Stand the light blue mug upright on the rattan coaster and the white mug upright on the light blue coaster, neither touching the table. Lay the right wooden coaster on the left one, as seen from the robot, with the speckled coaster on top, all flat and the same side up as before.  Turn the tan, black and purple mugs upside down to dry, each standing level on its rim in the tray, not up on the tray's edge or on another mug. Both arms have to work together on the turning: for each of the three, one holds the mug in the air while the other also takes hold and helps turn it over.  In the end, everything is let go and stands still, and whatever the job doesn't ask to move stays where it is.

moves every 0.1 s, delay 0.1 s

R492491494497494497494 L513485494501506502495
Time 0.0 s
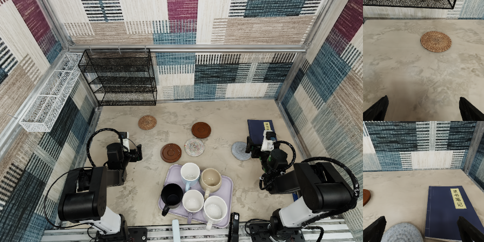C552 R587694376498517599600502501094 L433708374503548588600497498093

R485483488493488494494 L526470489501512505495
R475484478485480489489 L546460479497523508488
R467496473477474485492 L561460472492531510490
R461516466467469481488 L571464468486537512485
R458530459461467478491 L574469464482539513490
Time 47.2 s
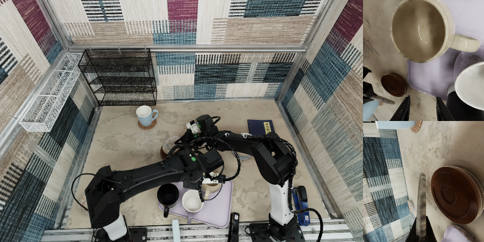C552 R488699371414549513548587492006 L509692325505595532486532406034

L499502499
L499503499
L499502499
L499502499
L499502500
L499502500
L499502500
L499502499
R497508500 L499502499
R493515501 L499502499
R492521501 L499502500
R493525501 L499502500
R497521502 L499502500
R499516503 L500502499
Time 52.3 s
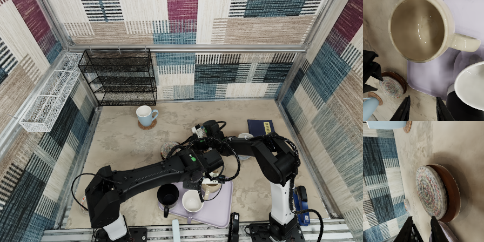C552 R498699370412546516546589496025 L508692325504595531486532406034

R557444488528491500507 L520483509
R556449482538486497509 L538487522500499499500
R554448480546483495506 L549494531500498497500
R551447478551481493509 L547509528
R550448476553480492506 L541518521499498500500
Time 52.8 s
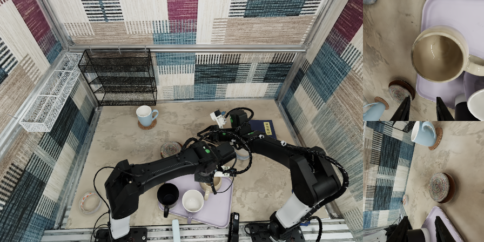C552 R520677369411538526546580538039 L523692333504595531487532406034

R548455479549482491508 L524510511
R547462481545484490506 L514499506501498498500
R545465487541488490509 L505490503501498497500
R544461492539490491506 L504488502501498496500
R538455494536493493506 L504488502501498496500
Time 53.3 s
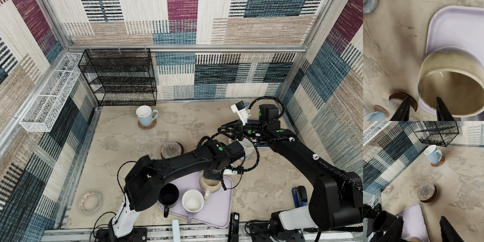C552 R541663368412533534547544577052 L528698336501595530487530405034

R532453494532495494500 L504488502501499497500
R517465490522495497500 L503489502501499497500
R507477489514495498500 L502492501
R500488489507495500500 L500496499
R500491490505496500500 L499497499
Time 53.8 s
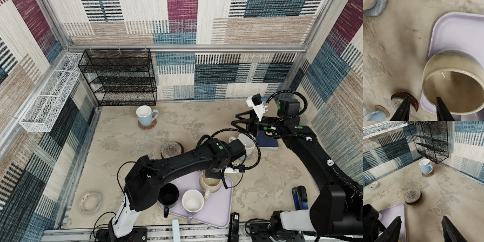C552 R550654369413529541547521586054 L529696337503595531489531406034

R500490491504497501500 L499497500
R500490492504497501500 L499497500
R499490493504498501500 L500497500
R499492495503498501500 L500497500
R500495497 L500497500
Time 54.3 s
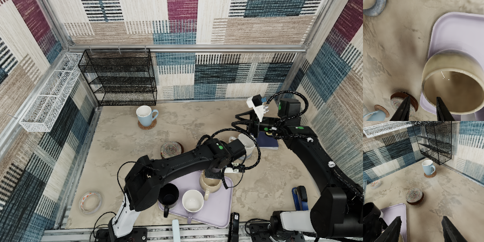C552 R549651367412527539544519588054 L529696336503595531489531405034

L500497500
hold
R501501502
hold
hold
